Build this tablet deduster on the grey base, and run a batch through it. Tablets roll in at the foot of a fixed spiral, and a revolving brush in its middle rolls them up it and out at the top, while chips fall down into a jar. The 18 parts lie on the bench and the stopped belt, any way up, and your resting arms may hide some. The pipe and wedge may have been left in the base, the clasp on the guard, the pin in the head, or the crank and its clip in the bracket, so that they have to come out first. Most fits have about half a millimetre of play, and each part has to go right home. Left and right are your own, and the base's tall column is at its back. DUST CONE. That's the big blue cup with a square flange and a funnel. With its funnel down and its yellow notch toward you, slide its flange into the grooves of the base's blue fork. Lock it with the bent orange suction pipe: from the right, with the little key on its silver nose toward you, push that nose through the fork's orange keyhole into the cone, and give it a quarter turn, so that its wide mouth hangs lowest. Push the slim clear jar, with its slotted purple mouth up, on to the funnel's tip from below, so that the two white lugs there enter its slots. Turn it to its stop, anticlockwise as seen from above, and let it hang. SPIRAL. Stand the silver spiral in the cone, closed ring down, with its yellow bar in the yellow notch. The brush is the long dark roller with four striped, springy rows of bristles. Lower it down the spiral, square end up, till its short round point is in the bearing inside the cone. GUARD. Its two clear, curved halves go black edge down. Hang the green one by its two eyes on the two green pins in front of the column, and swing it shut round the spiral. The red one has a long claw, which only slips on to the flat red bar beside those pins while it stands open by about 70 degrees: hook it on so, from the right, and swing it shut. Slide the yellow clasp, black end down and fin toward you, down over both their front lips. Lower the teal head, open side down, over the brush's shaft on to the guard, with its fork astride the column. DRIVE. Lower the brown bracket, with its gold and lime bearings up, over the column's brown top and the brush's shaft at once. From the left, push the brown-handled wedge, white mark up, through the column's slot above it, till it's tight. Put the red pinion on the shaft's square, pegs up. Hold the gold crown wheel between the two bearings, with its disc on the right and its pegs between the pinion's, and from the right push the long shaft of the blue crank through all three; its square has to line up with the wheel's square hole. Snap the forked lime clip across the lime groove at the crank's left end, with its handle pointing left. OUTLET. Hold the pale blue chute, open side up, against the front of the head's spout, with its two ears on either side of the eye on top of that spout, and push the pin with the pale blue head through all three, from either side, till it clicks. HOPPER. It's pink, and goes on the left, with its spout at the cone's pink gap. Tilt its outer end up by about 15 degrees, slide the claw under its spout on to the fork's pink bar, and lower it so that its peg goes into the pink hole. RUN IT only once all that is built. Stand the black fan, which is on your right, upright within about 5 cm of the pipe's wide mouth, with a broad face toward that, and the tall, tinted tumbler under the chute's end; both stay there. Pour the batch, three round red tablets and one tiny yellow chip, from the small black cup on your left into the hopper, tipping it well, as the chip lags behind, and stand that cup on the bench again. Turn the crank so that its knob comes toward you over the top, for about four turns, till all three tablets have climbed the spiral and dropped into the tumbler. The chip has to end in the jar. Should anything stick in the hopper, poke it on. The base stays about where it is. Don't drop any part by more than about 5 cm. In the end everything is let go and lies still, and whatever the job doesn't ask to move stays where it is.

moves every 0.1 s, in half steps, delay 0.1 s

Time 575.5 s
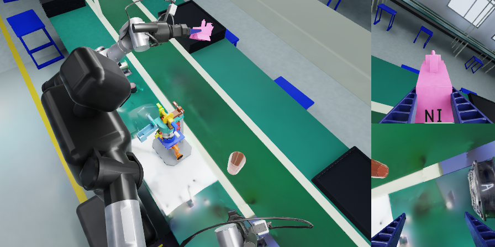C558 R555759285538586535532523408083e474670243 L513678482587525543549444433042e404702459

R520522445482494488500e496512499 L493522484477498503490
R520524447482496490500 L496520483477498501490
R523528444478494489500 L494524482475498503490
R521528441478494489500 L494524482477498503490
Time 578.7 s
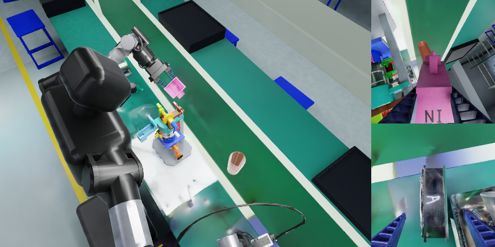C558 R565773270546586520539501408083e479677246 L481733443564562455573466559042e385719448

L454532465477504509490
L451532463476502509490e454504488
L454532465476502509490e453500490
L452538465477504509490
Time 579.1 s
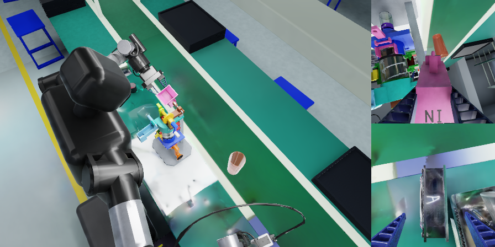C558 R565773270546586520539501408083e479677246 L471739436560558444576481562042e377721444

L451540463477504509490
L453538463479502510490
L458542466484502507490e461500483
L462544469487502505490e460496485
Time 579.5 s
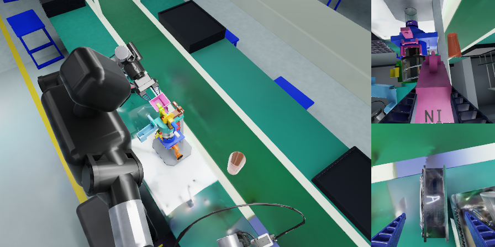C558 R565773270546586520539501408083e479677246 L462746428556552435578493562042e370723440

L462544475489502506490
L472532479491502504490
L491522477493500503490
L505514477
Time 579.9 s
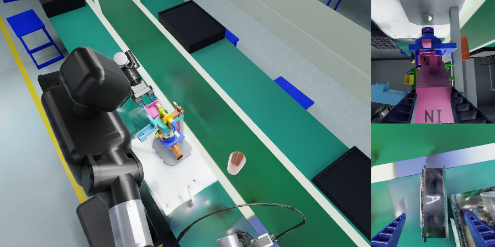C558 R565773270546586520539501408083e479677246 L457753424553550432579499561042e366723437

L509510477
L506508481e496500499
L506506483e496498501
L503506486
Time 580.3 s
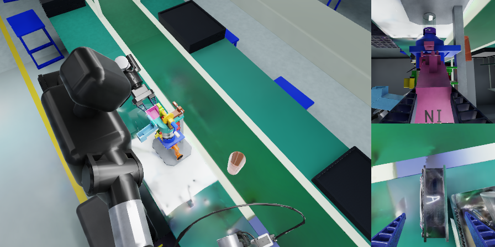C558 R565773270546586520539501408083e479677246 L459755421554550432579499562042e365724436

L503506488
L503506486498502500490
L505504487
L504504491
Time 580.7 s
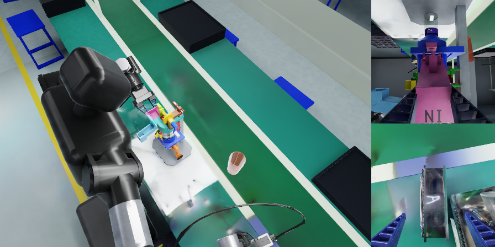C558 R565773270546586520539501408083e479677246 L459756419553550431579500561042e365724435

L503502495
L501500496
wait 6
L503502497
L504504493500500502490
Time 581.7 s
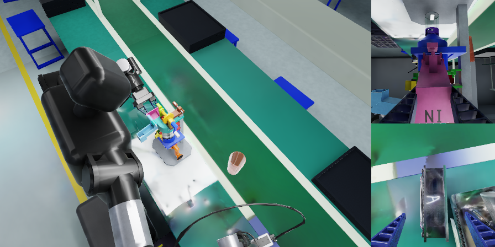C558 R565773270546586520539501408083e479677246 L460756418553549431579500561042e366725435

L503504495
L505500497
L505500497
L505502495
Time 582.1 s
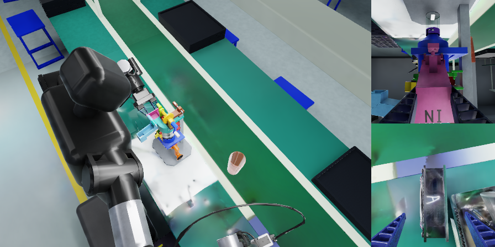C558 R565773270546586520539501408083e479677246 L460757417553550431579500561042e366725435

L505502495
L505502497
L503500495
L503502495
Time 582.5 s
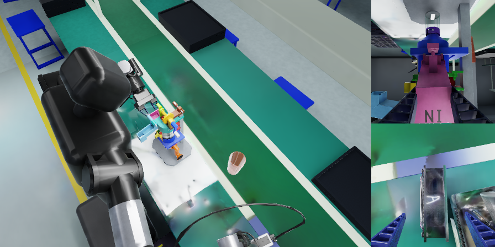C558 R565773270546586520539501408083e479677246 L461757416553550431579500561042e367725434

L503502497
L503502497
L503502497
L505500495
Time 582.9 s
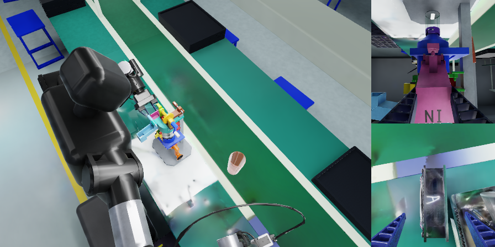C558 R565773270546586520539501408083e479677246 L462758415553550431579500561042e367726434

L505500495
L503500495
L500500500
hold
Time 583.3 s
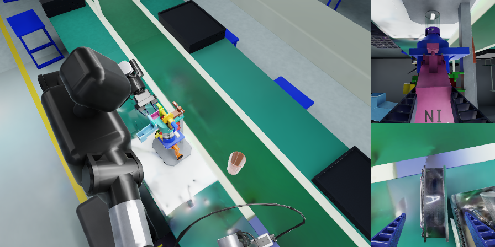C558 R565773270546586520539501408083e479677246 L462758415553550431579500561042e367726434

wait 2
L500502500497500497490
L500504502493500494490
L498504502491498494490
L498504502491498494490
L500504502491500494490
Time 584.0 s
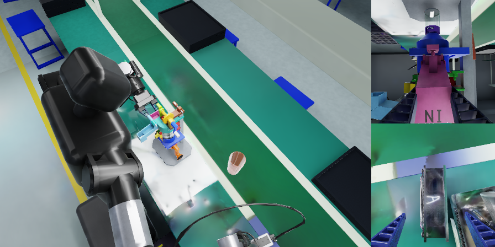C558 R565773270546586520539501408083e479677246 L461758416555543429579500561042e367727432

L500504502491500494490
L500504502491500494490
L500504502489500494490
L500504502491500494490
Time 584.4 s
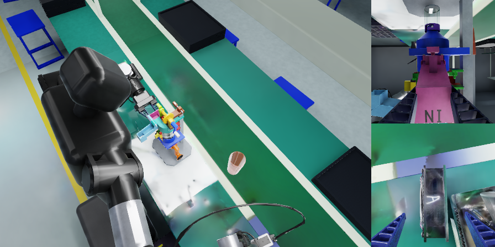C558 R565773270546586520539501408083e479677246 L461759416557536426579500561042e369728431

L500504502491500494490
L500504502491500494490
L500504502491500494490
L500504502491500494490
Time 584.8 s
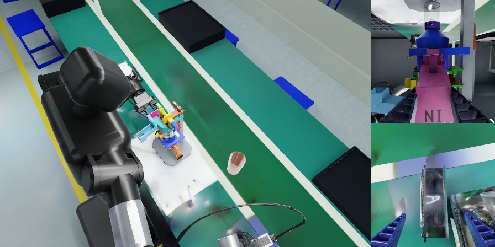C558 R565773270546586520539501408083e479677246 L460760417558529424579500561042e370729431

L500506502491498494490
L500504500495498497490
Le499496506
Le498496508
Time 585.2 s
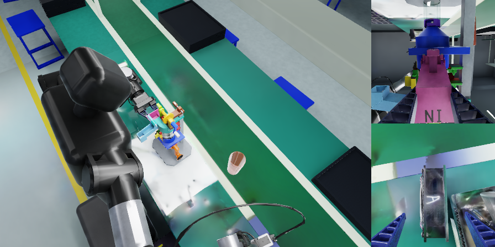C558 R565773270546586520539501408083e479677246 L460761417560525424579500562042e371729430

hold
hold
hold
L500502498500500500514
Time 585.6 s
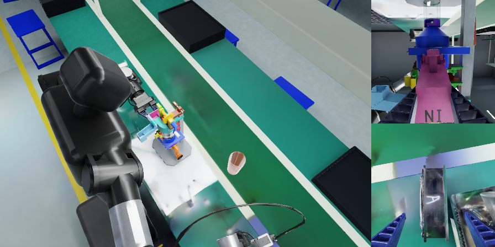C558 R565773270546586520539501408083e479677246 L460761417560525424579500562043e371729431

L500502498500500500512
L500502500500500500509
hold
hold
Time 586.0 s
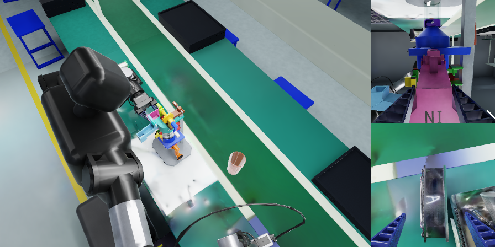C558 R565773270546586520539501408083e479678246 L460761417560525424579500562053e371729431

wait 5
R509514504
R517524508
R517526508498500500500
R515520505
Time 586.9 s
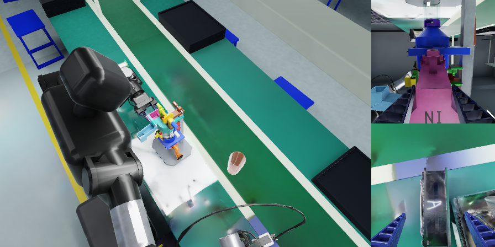C558 R567777271546586520539500408083e481681248 L460761417560525424579500562053e371729431

R511518505
R510514502
R508510502
R506508501498498500500
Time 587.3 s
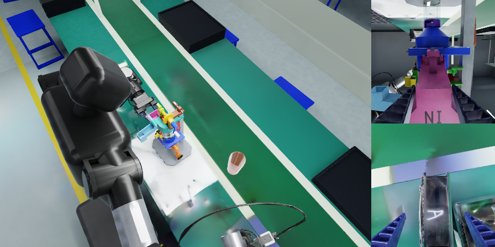C558 R569780272546586520539500408083e482684249 L460761417560525424579500562053e371729431

R504510501
R504510501
R506510501
R504506499
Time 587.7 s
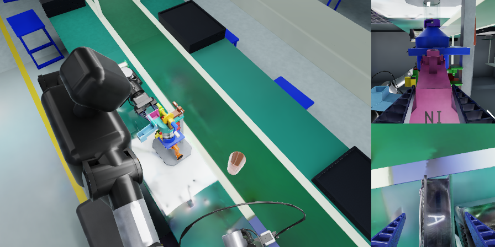C558 R571782273546586520540500408083e483686251 L460761417560525424579500562053e371729431

R500502498500500502460
R500500498500500502460
R500500498500500500460
R500502498500500500474
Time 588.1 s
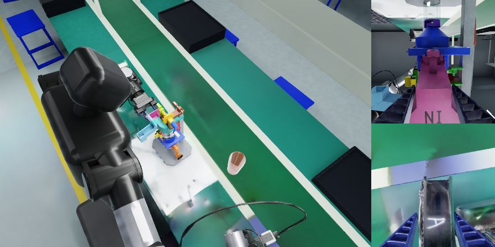C558 R571782273546587520540500408043e484687251 L460761417560525424579500562053e371729431

R498502498500500500481
R498502498500500500481
R498502498500500500481
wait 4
L491496512
L480492524
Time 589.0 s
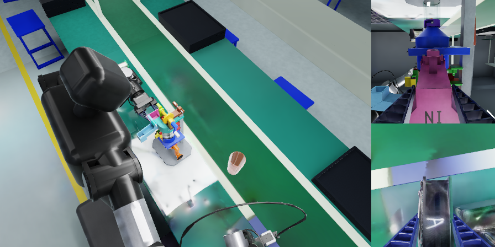C558 R571782273546586520540500408044e484687251 L460761417560525424579500561053e370728432

L471488541500500500522
L465486548500500500522
R498476500 L468492550509496498513
R498452500 L471500549517494498500e464470523
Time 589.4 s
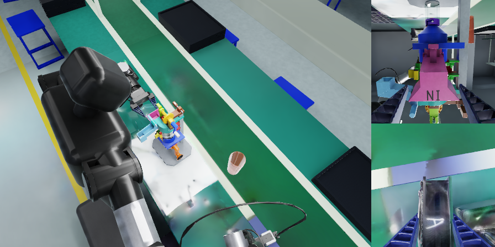C558 R569781272545587519540500408044e483684250 L454758426560526425578498562075e367725435

R499432516 L474508543526492495500e454470514
R493428533501496496490 L477516538532492495500
R492456529 L485510521521494496500
R484480537 L487506520517494498500
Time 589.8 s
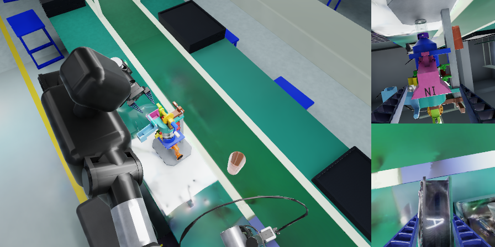C558 R567770276545587520541500409044e482676248 L449760434565536434575484565075e360721436

R470492553500496498490 L489508522521494496500
R463492568500492498490 L486510528523492497500
R480490547500494498490 L490504516513496497500
R477490548502494498490 L490506516515496497500
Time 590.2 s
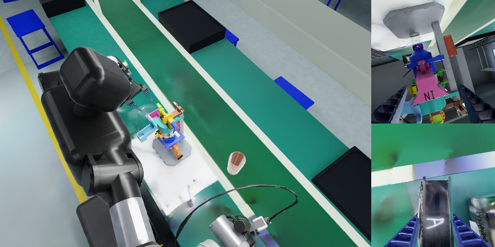C558 R560771285544587521542500409043e481672247 L447762438569543442571474565075e356720434

R472490555 L489508524521494496500
R460492569500494498490 L486510528524492495500
R477492548500494498490 L492506517513494497500
R477492548502494498490e502500500 L491506514513494497500
